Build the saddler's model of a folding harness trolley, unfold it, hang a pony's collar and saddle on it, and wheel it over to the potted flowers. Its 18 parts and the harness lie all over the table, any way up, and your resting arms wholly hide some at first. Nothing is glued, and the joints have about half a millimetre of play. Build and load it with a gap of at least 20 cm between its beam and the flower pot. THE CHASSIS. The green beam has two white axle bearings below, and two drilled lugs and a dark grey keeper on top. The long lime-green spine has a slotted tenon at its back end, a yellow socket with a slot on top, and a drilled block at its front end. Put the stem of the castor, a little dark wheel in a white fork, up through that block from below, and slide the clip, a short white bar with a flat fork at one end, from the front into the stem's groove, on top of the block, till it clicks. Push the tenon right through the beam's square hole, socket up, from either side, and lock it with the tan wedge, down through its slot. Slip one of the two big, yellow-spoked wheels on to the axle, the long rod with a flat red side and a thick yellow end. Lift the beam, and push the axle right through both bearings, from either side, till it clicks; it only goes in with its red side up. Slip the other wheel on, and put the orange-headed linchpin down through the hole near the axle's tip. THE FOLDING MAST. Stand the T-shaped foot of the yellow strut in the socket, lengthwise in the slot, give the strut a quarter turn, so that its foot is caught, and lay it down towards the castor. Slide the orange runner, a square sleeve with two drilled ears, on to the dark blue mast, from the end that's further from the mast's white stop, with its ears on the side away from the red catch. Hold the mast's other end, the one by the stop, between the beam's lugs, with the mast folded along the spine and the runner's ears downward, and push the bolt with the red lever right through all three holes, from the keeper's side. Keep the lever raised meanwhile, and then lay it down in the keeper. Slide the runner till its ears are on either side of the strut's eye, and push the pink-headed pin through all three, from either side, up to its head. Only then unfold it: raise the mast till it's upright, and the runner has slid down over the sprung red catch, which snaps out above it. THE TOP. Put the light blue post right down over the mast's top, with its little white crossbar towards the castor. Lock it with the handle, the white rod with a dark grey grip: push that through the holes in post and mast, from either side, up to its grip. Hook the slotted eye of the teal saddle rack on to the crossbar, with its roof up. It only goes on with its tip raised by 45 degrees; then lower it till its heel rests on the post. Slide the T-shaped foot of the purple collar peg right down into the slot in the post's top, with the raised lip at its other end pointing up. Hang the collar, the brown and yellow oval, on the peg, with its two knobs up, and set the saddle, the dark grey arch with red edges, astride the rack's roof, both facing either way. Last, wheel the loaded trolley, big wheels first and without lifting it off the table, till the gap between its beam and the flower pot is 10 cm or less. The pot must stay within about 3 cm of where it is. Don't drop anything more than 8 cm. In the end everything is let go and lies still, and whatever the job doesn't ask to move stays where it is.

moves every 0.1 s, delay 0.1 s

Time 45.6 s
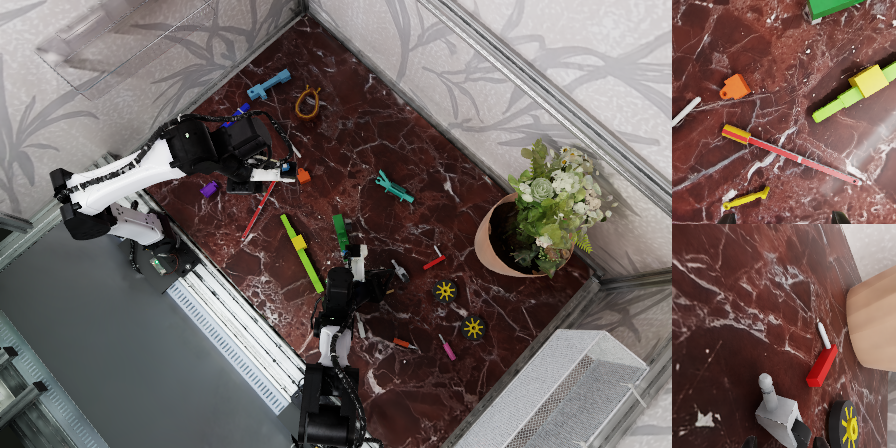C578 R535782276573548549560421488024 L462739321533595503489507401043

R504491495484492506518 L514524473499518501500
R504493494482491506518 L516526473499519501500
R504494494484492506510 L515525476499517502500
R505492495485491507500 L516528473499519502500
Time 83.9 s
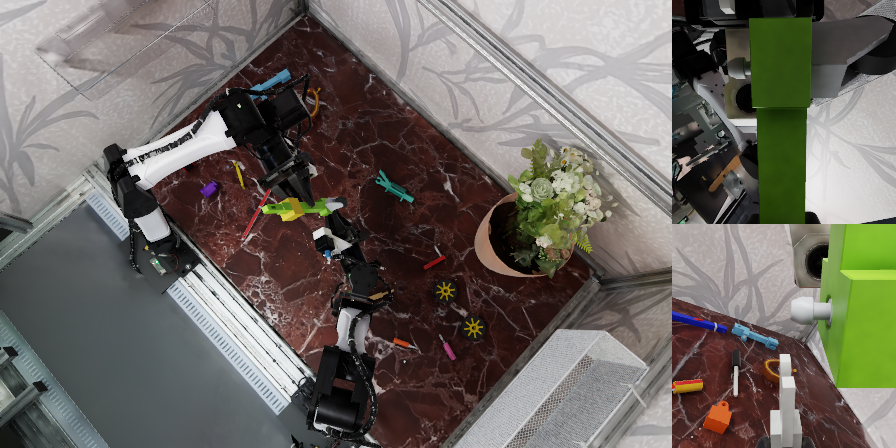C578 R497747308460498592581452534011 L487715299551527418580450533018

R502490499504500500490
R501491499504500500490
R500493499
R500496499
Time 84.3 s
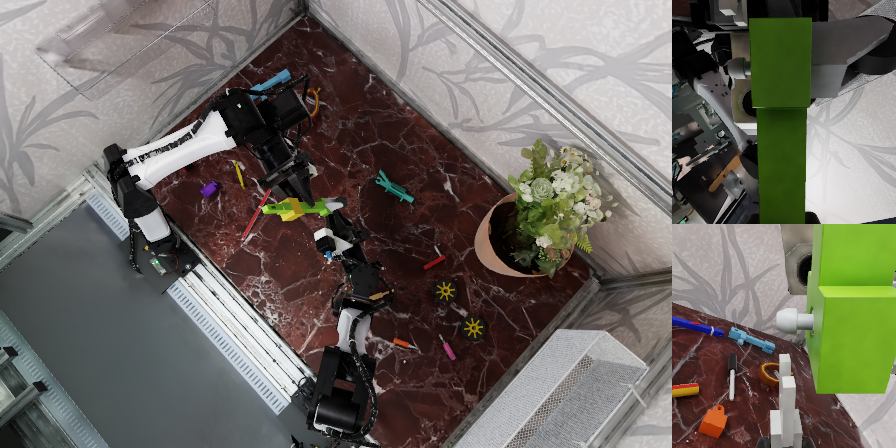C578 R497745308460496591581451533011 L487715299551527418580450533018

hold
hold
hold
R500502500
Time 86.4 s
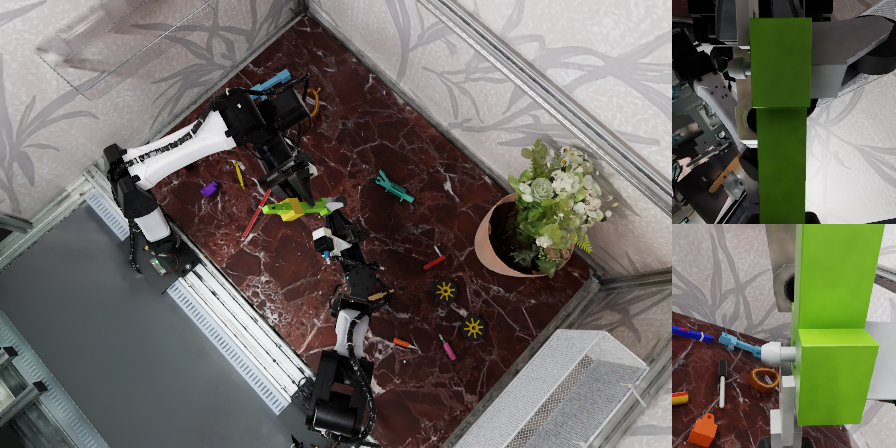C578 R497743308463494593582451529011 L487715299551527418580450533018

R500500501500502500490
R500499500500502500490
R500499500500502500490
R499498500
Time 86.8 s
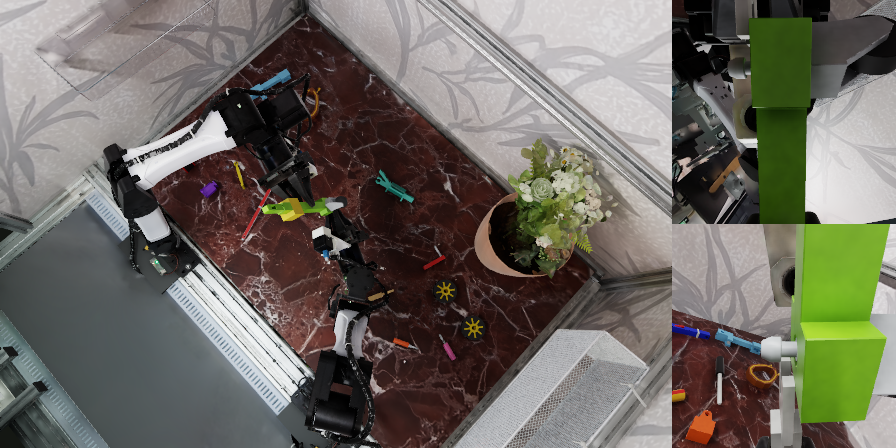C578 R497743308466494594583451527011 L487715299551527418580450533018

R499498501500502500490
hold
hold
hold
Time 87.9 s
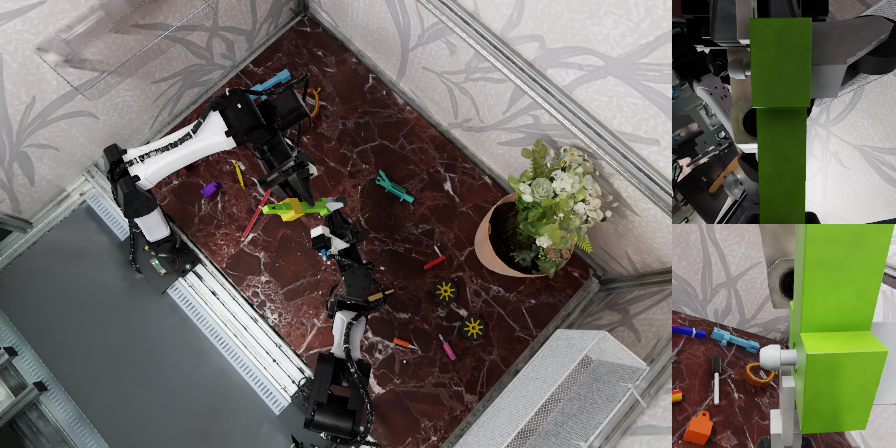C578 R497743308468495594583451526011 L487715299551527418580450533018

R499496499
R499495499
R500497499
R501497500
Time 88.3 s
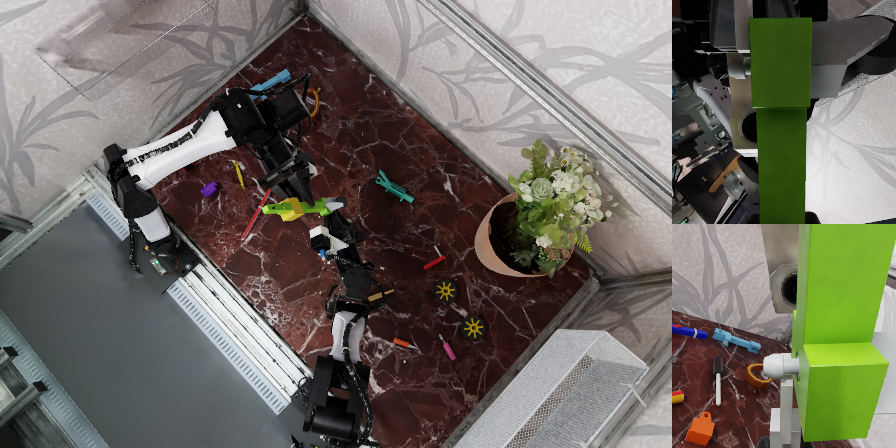C578 R497742308467495594583451526011 L487715299551527418580450533018

R500496499
R500495499
R499493499
R498492499
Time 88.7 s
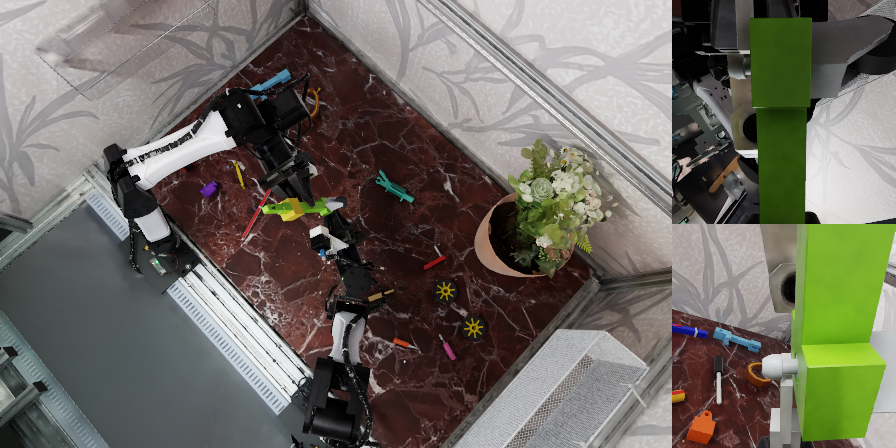C578 R497742308468496595583452526011 L487715299551527418580450533018

R498491499503500499490
R497490498503500499490
R497488498504500499490
R497487498504499499490
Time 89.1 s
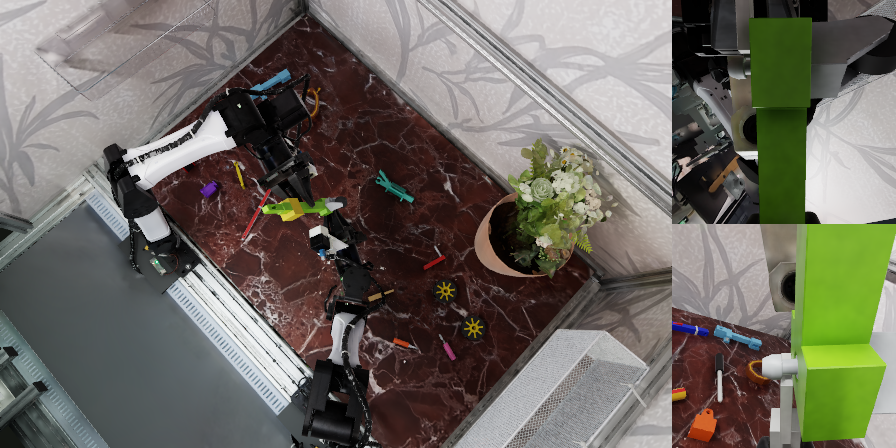C578 R497742308468497595584452526011 L487715299551527418580450533018

R497487499504499499490
R497486499505499499490
R497486499505499499490
R497486499505499499490
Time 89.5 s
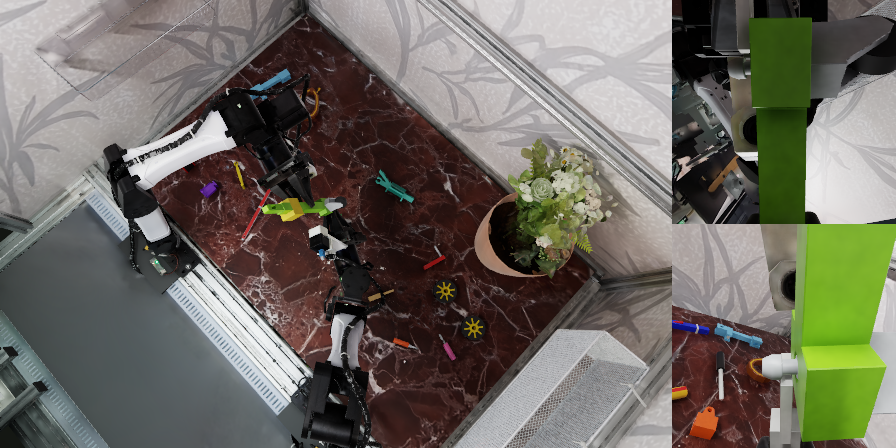C578 R497742307469498595584452527011 L487715299551527418580450533018

R497486499505499499490
R497487499505499499490
R497487499505499499490
R497487499505499499490
R497487499505499499490
R498488499505499499490
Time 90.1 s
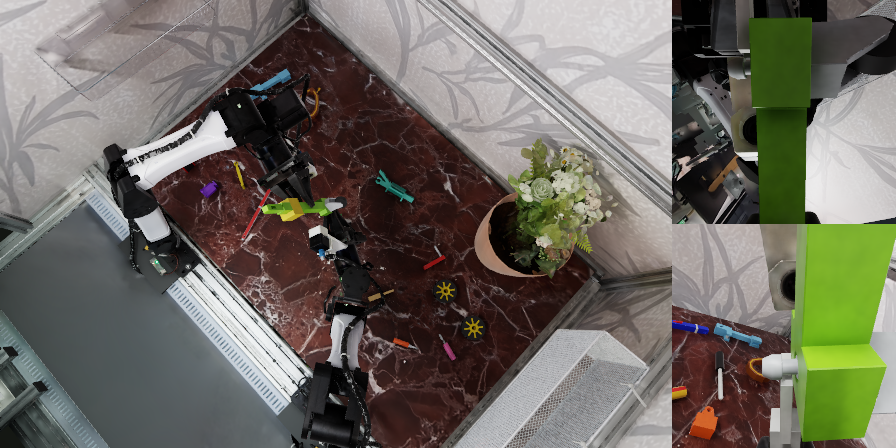C578 R497742307469498595584452526011 L487715299551527418580450533018

R498489500505499499490
R498490500504499499490
R498490500504499499490 L501502501
R498491500504499499490 L501502501
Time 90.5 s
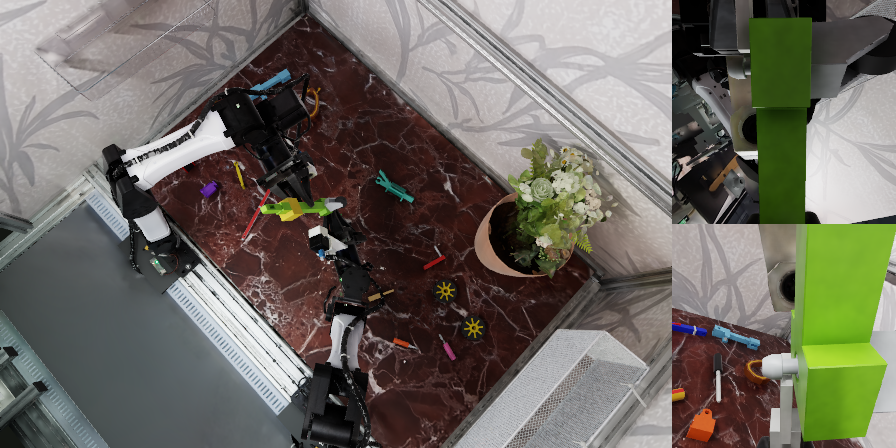C578 R497741307469497595584452526011 L487714299551526418580449533018

R498491500503499499490 L501503501
R498492500503499499490 L501503501
R498492500503499500490 L501503502
R498493500503499500490 L501503502
R498493500 L501503501
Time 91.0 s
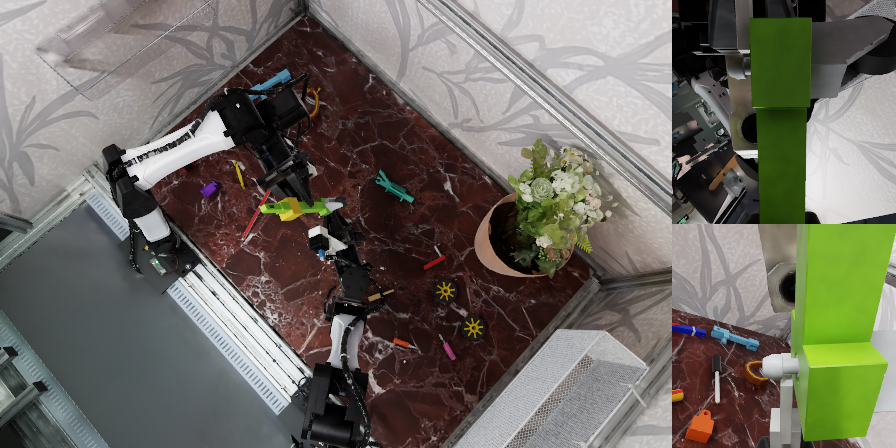C578 R497741307469496595584451525011 L487714299551526418579449533018

R498494500 L502504501
R498495500 L502505502
R498495500 L502505502
R499495500 L502505502
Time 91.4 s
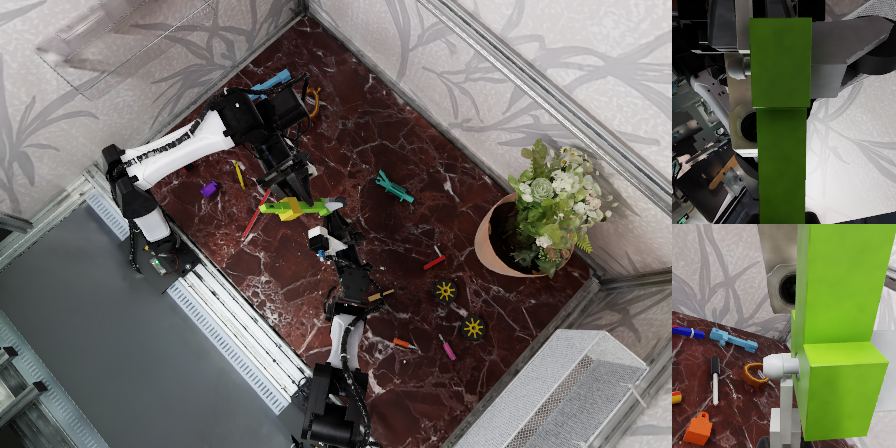C578 R497740307469495595583451525011 L486713299551525418579449533018

R499497500 L502505501
R498497500 L501505501
R498497500 L501505502
R499497500 L501505502
R499497500 L501505501
R499497500 L501505501
R499497500 L501505501
R499497500 L501505501
R499497500 L501505501
R499497500 L501505501
R500501501 L501505501
R501504502500500501490 L501505501
R501505502 L501505502
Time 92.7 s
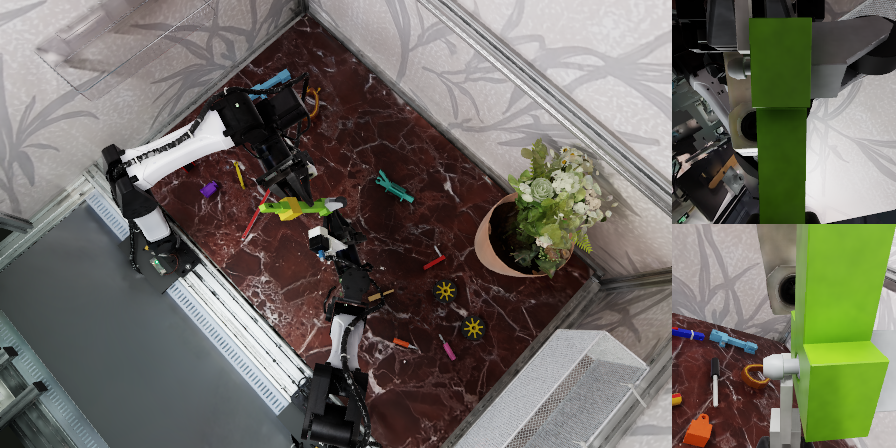C578 R497740307469495595584451525011 L486713299551525418579449533018

R501507503 L501506502
R500510503500500501490 L501506501
R503512504 L501507501
R505514504 L501507501
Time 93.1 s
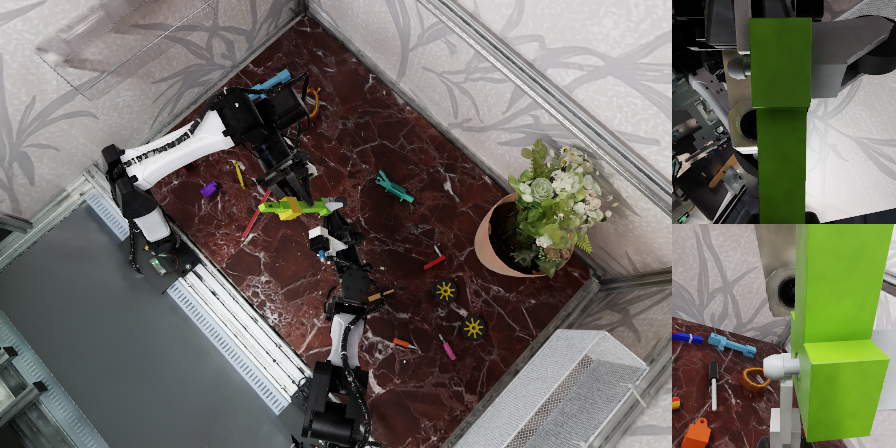C578 R497740307469493595584451524011 L486713299551525418579449533018

R507517504 L501507502
R507517504 L501507502
R507517503496501500490 L501507501
R507517503495502500490 L501507501
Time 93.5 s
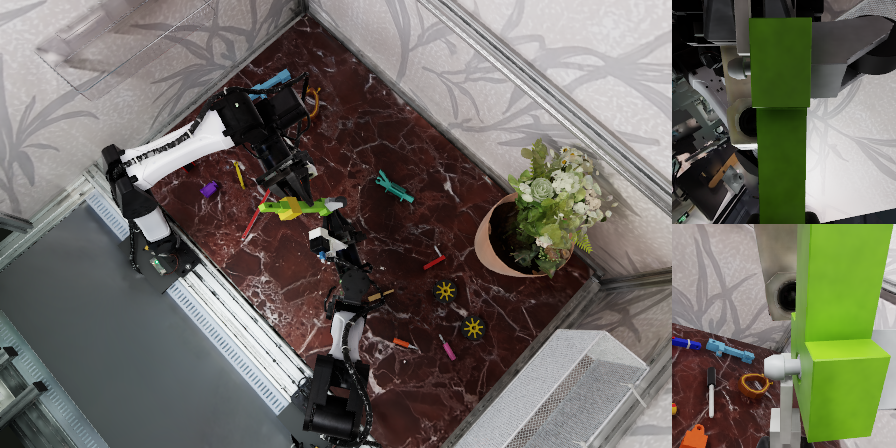C578 R496740308468490594584451523011 L486713299551525418579449534018

R507517503495502500490 L501506501
R508517503495502500490 L501506502
R507517503495502500490 L501506502
R507516503495502500490 L501505502
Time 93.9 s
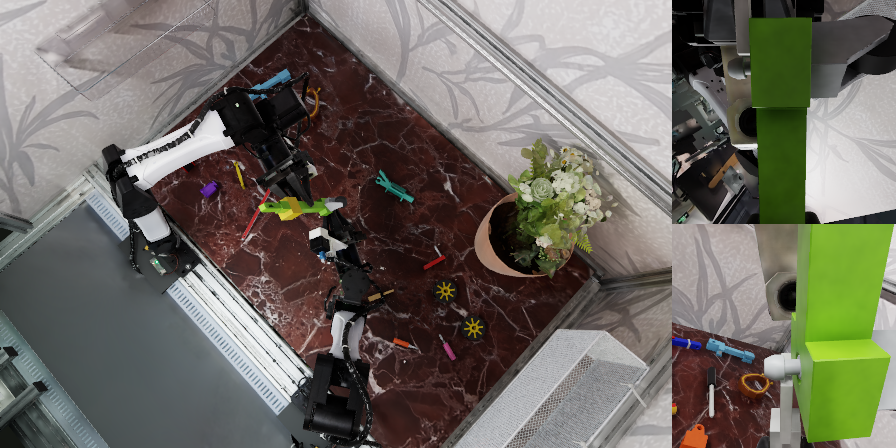C578 R496740308468490594584451524011 L487713299551525418579449533018

R507513502496502500490 L500503500
R507509501497502500490
R506508501497502500490 L499498499
R505506501498502500490 L499497499
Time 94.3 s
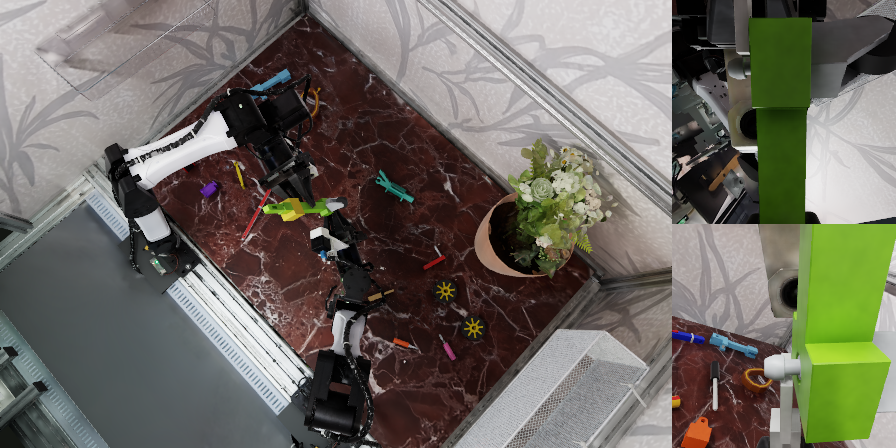C578 R497742308468492594584451525011 L487715299550527418580450533018

R504506501498502501490 L498496499
R504506501498502501490 L498496500
R504506501498502501490 L498496499
R504505501498502501490 L498496499
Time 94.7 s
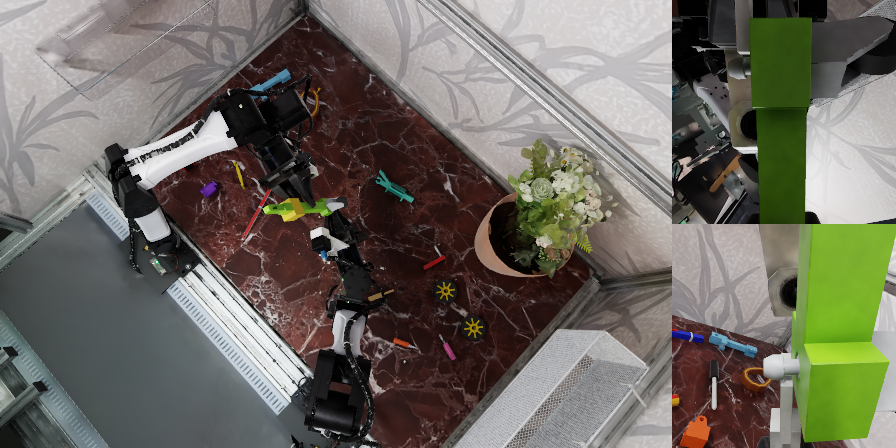C578 R497742308468492594583451524011 L487716299551527418580450533018

R503505501 L498496499
R502505501 L498496499
R502505501 L498496499
R502505500 L498496499
R502504500 L498496499
R501504500 L498496499
R501504500 L499495499
R502504500 L499496499
R502504500 L499496500
R502504500 L499496500
R501504500 L499497500
R501504500 L499497500
R501504500 L499497500
R501504500 L499497500
R501504500 L499497500
R501504500 L499497499
R501504500 L499497499
R501504500 L499497498
R500504500 L499497497
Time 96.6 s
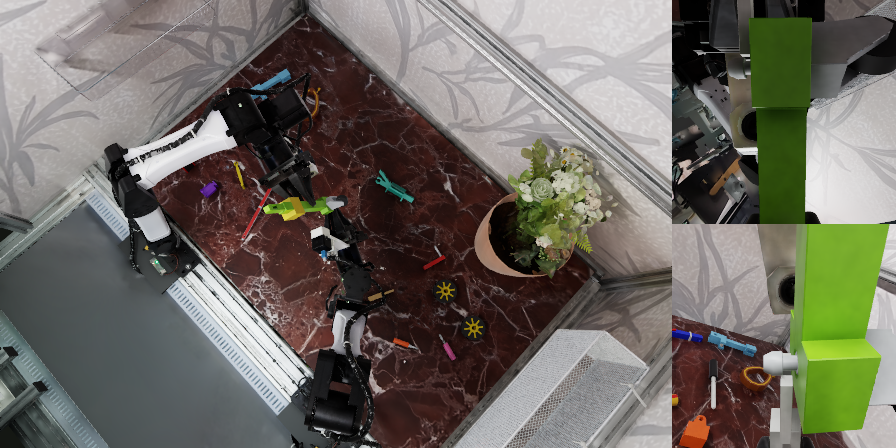C578 R497743308468492594584451524011 L487716300551528419580449533018

R500504500 L499497497
R500504500 L499497497
R501502500 L499497497
R500500500499499499490 L499497497
L499497498
L499497498
R499500499498497499490 L499497498
R499500499498497499490 L499497498
R499500499498497498490 L499497499
R500499499498497498490 L500497500
R500497499499497498490 L501497500
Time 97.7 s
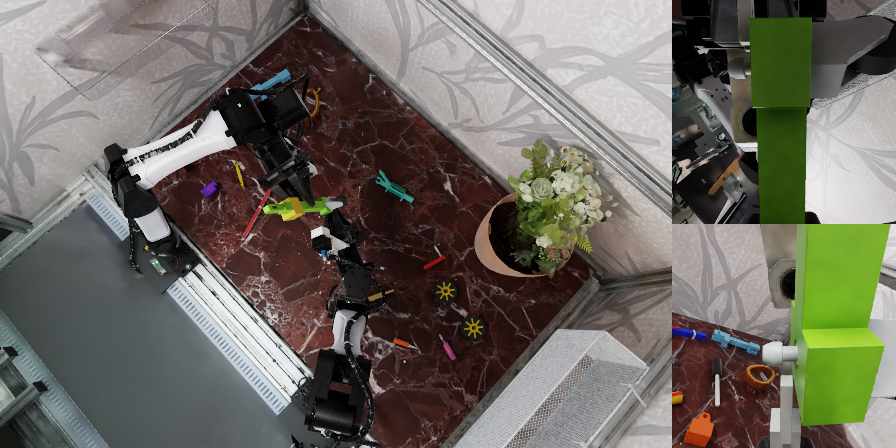C578 R497743308467494594584452526011 L487716300551528419580450533018

R500496499499497498490 L501498500
R500496499500497498490 L501498500
R500497499 L501498500
R500497499500498499490
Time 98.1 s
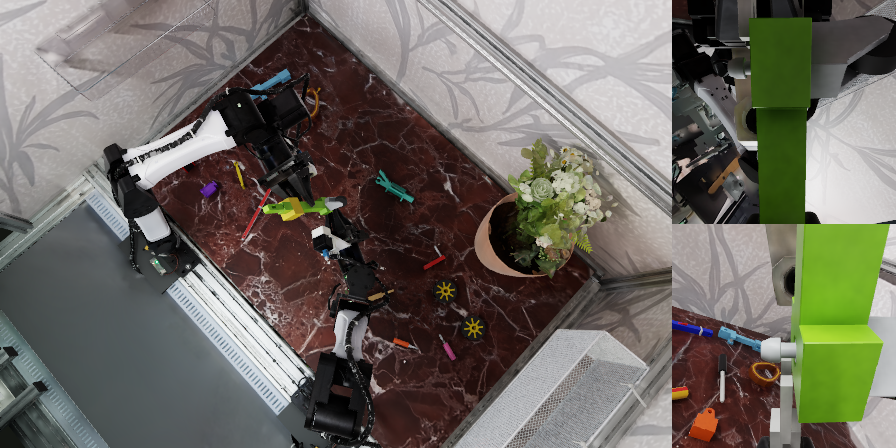C578 R497743308464496593582451529011 L487715300551528418580450533018

R500498500
R500498500499498499490
hold
R500499499499498499490
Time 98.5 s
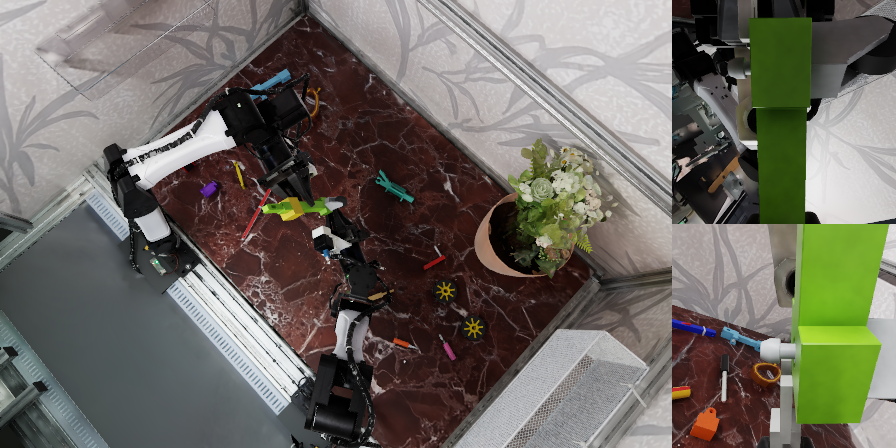C578 R497743308463497593581450531011 L487715300551527418580450533018

hold
hold
hold
hold
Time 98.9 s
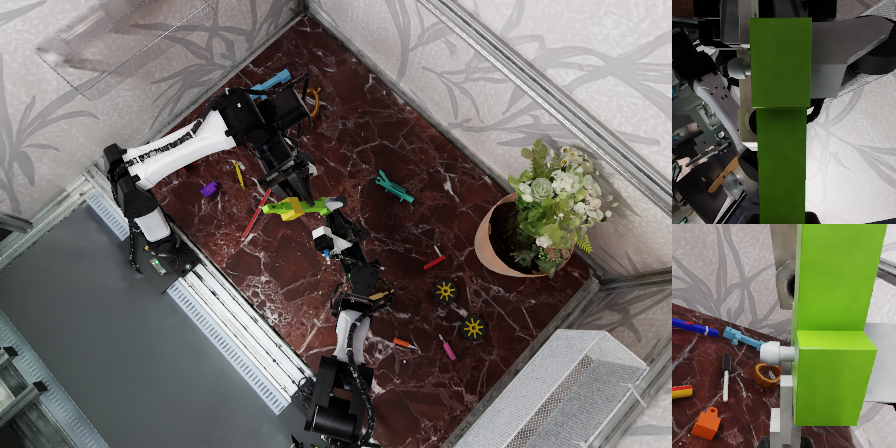C578 R497742308462497592580450532011 L487715300551527418580450533018

hold
R500500499
R500499498
R500498497499500500490
R500498497
R500500498
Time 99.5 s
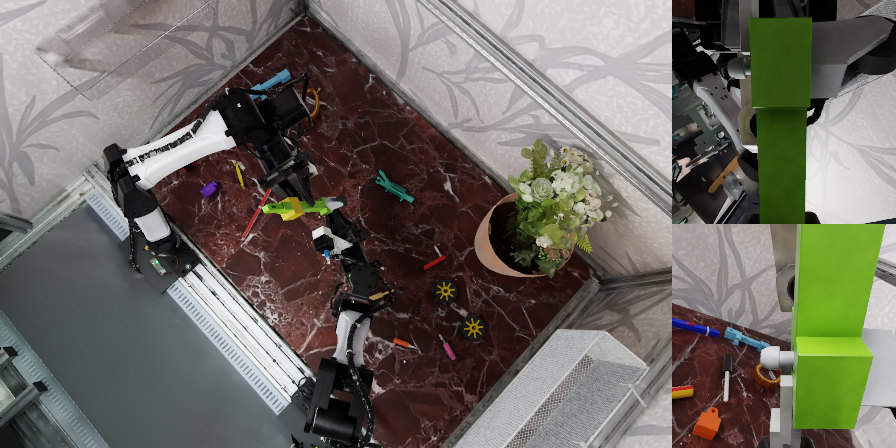C578 R497742307461498592580450533011 L487715300551527418580450533018

R501502498
R501503499
R501503499
R501503499
R501503499
R501503499
R501503499
R501503499
R501503499
R500503499
R500503499
R500503500
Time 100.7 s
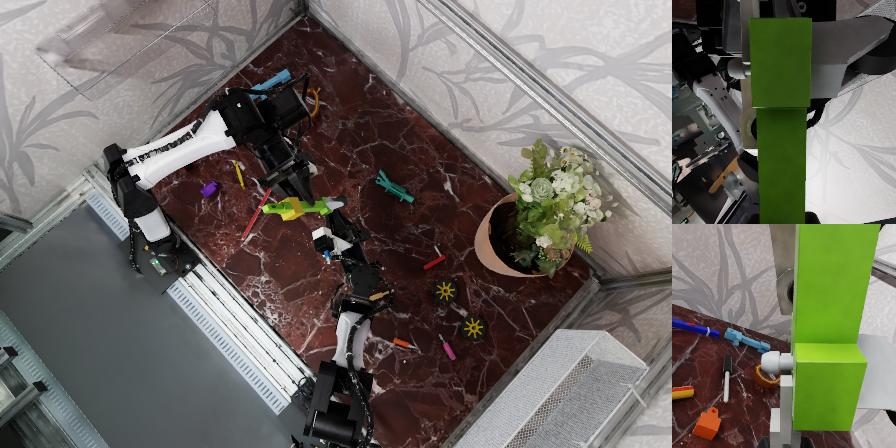C578 R497741307461498592580450533011 L487715300551527418580449533018

hold
hold
hold
R500501501
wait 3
R498500501
R497499501
R497498501
R497498501
R498497501
R497496500
R497495500
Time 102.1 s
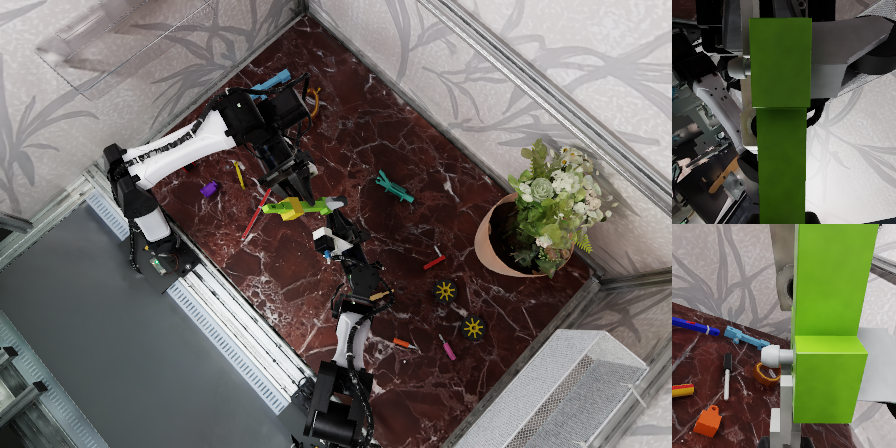C578 R498742307462498592580450533011 L487715300551527418580449533018

R496494500
R496494500
R497494500
R497494500
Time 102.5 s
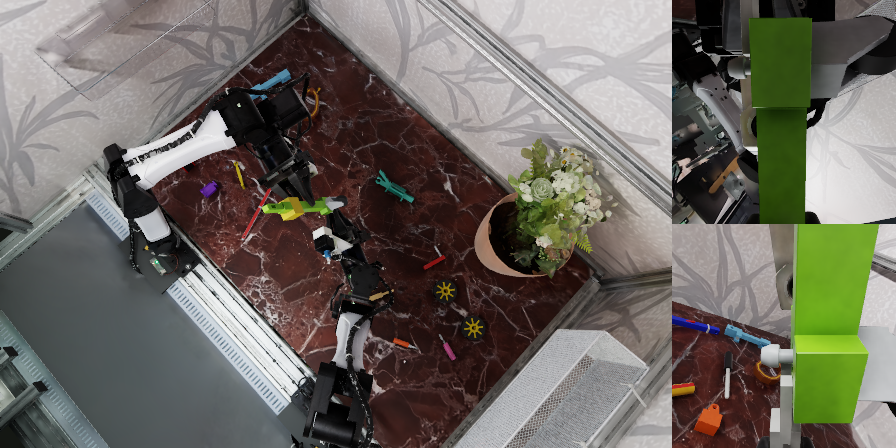C578 R498742307462499593581451533011 L487715300551527418580449533018

R497494500
R497494500
R497494500
R498496500
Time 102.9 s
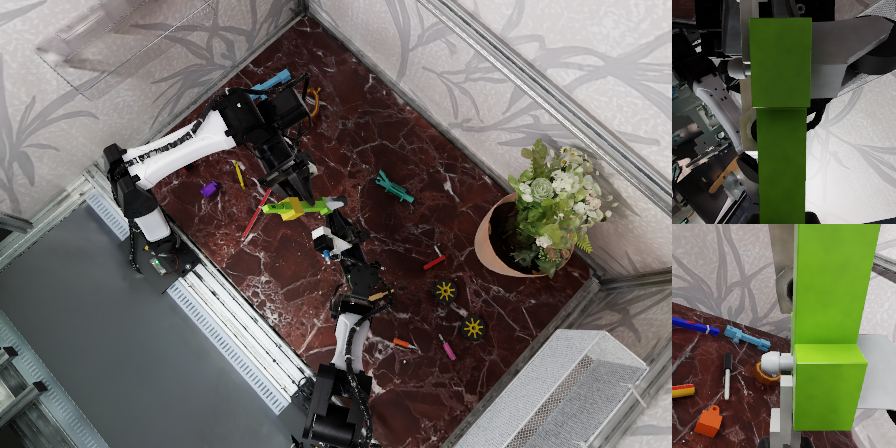C578 R497741307462499593581451532011 L487715300551527418580449533018

R499498500
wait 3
R501499500
R502500500
R502500500
R502500500
hold
R501500501501498500490
R499499500
R497498500
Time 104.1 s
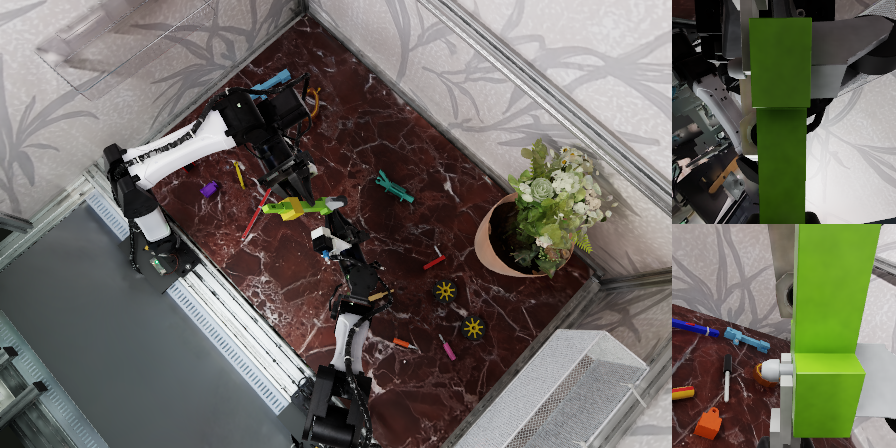C578 R497740307462499592581450532011 L487715300551527418580450533018

R498497500
R497495500
R498494500
R498493499
R498492499
R497491499
R497490498502499499490
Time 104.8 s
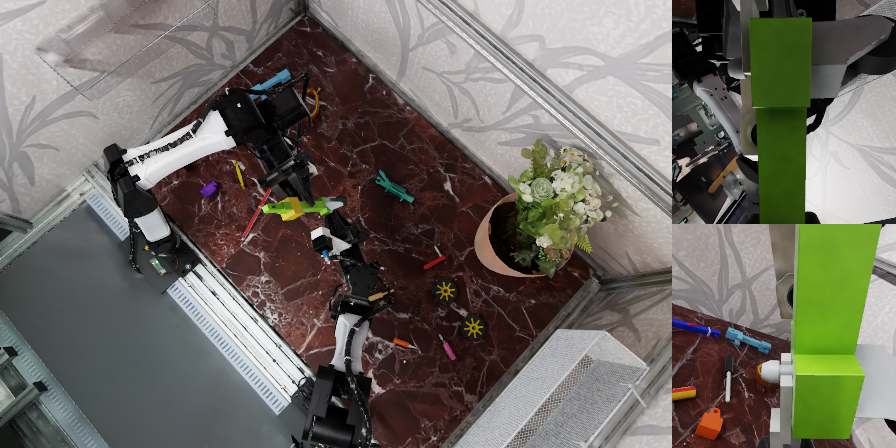C578 R497740307462499592580450533011 L487715300551527418580450533018

R497489498
R496489498503499499490
R497489498503499499490
R497489499503499499490
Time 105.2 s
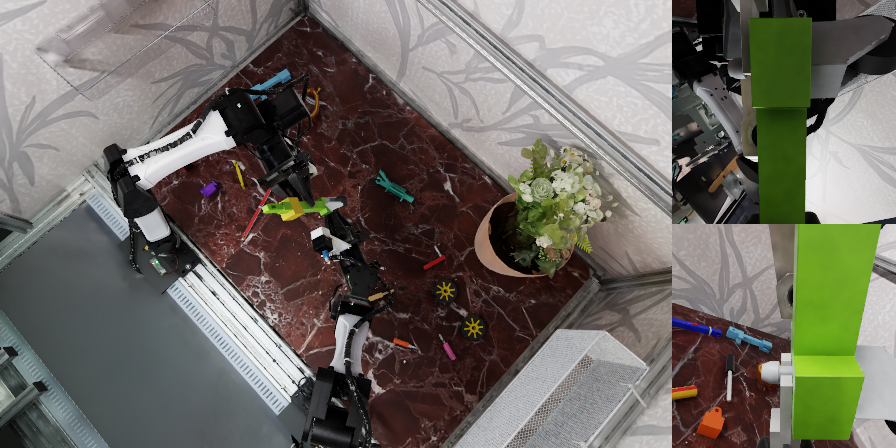C578 R497740306462499592580451533011 L487715299551527418580450533018

R497489499503499499490
R497489499503499499490
R497489499503499499490
R498492499
R498493500
R499493500 L501502501
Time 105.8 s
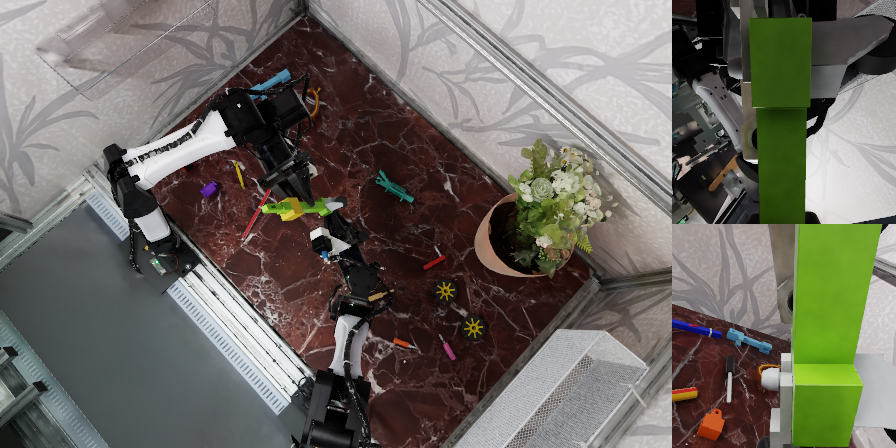C578 R496739306461499592580450533011 L487715299551526418580450533018

R499493500 L501502501
R499494500
R500496500
L500502501
L500502501
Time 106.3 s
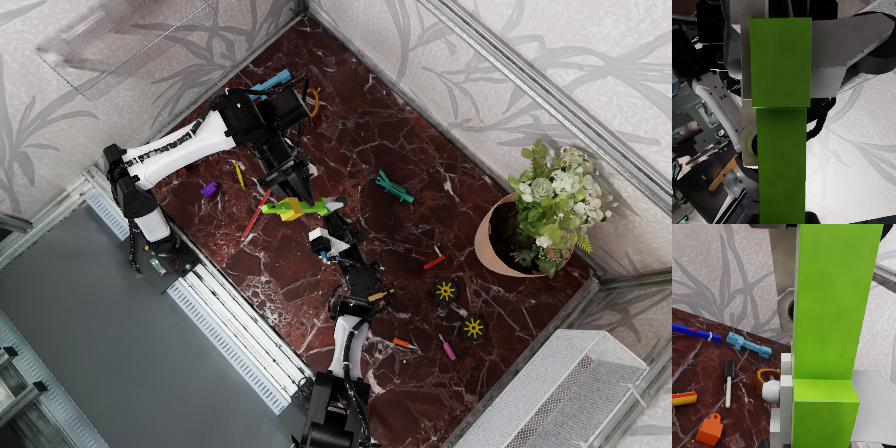C578 R496738306461498592580450533011 L487715299551526418580450533018

R500500501 L500502501
R499502501500499501490 L501502500
R499502501500499501522 L501502501
R500502501500500501522 L501502501
R500502501500500501518
R500510501497500501500
R499513500496499502500 L501498499
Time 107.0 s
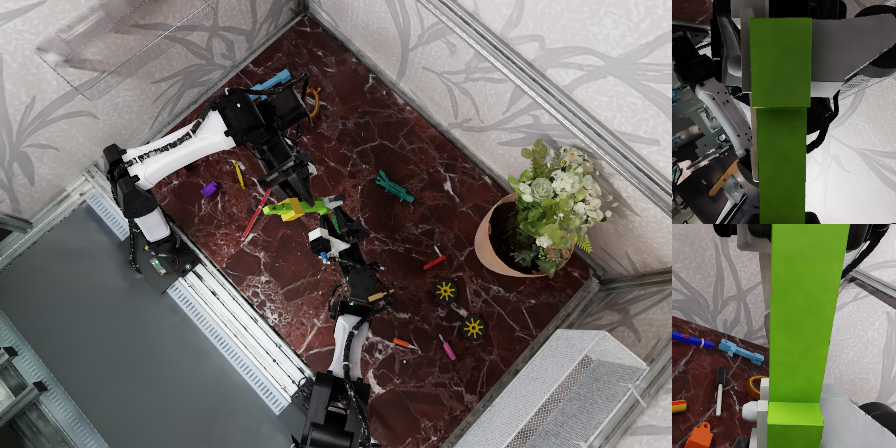C578 R496735306461495592579448531031 L487716300551529419580450533018

R499513500496499502500 L501498499
R499512500496499502500 L501498499
R499512500496499501500 L501498500
R502513495496500501500 L501498500
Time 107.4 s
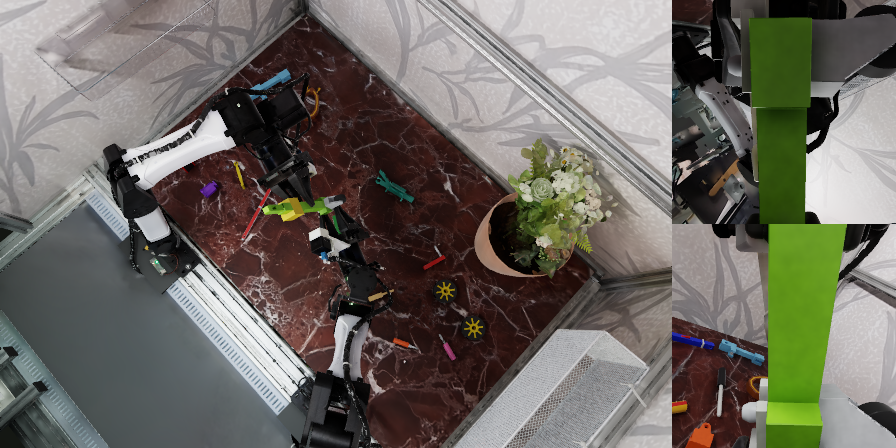C578 R496735306461495592580448531031 L487716300551529419580450533018

R505512491496500501500 L501498500
R507512488496500501500 L501498499
R507511489496500501500 L500498499
R508509489497501501500 L500497499
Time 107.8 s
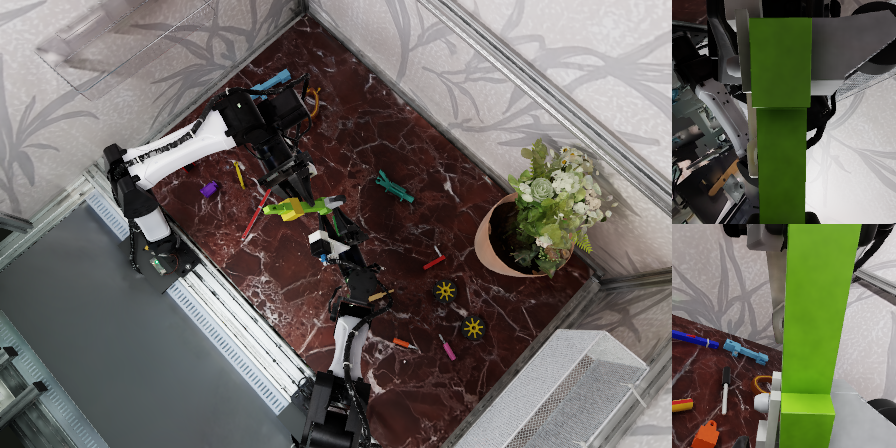C578 R496736305460495591579448532031 L487716300551529419580450533018

R507508489497501501500 L500497500
R507508488496501501500 L500498500
R508508487496501501500
R508508488496502501500
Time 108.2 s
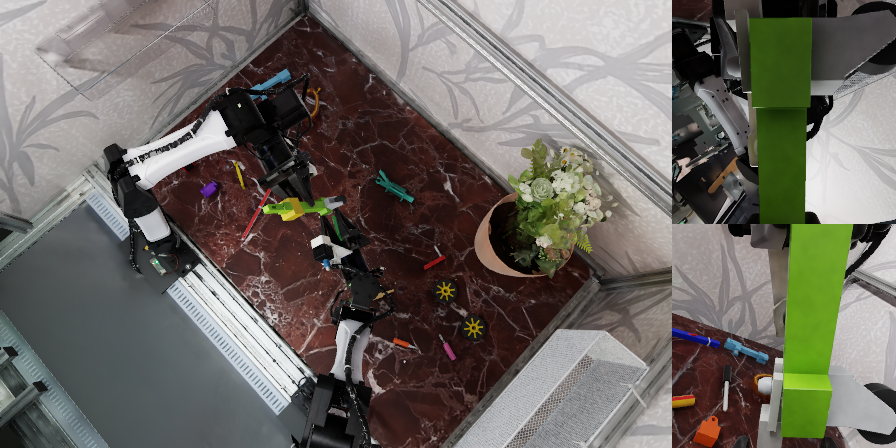C578 R497736302459494591579448532031 L487715299551528418580450533018

R507510491495502501500
R505511494495501501500
R505511496495501501500
R505511496495502501500
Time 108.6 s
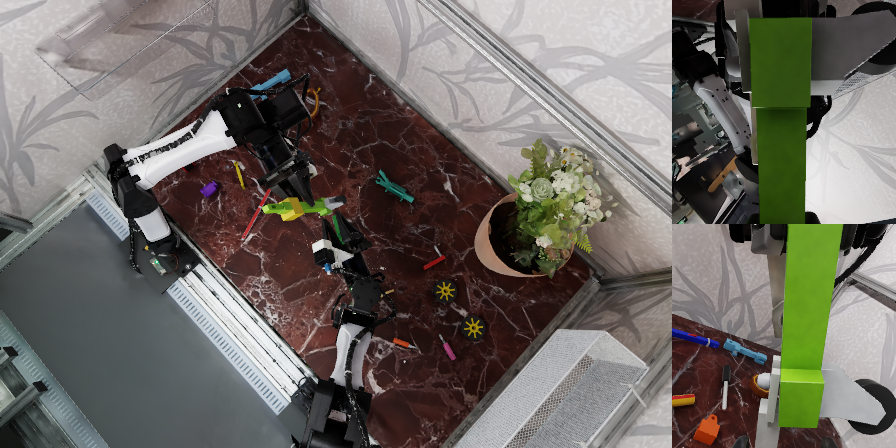C578 R497736301459494591579447532031 L487715299551527418580450533018

R505511496495502501500
R506511496495502501500
R505511497495502501500
R503509499496501501500
